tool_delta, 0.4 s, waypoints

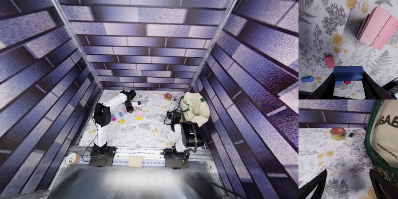R 270 815 489, 19 43 88, 98 -7 -18, 94. L -182 798 497, -1 100 0, 37 0 -93, 58. Camera 894, 1 78 63, 100 -2 0

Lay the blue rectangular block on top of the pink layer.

R500500500500500500500 L553539489500499525459
